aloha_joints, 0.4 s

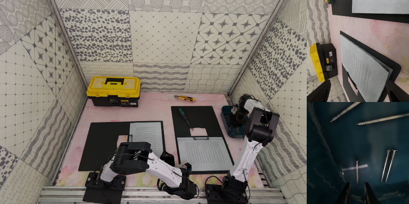R joints -18 125 96 -58 0 -9, 407 -433 39, 4 -1 -100, -16 -99 1, 24. L joints -95 116 72 -70 -55 -31, 111 8 84, 82 15 -55, -53 -14 -84, 88. Camera -208 67 902, 66 4 -75, 8 -100 3
[-1.664, 2.023, 1.263, -1.223, -0.964, -0.542, 0.95, -0.309, 2.186, 1.681, -1.018, -0.003, -0.151, 0.26]

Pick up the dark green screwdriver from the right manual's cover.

[-1.664, 2.023, 1.263, -1.223, -0.964, -0.542, 0.95, -0.287, 2.111, 1.961, -1.333, -0.016, -0.149, 0.26]
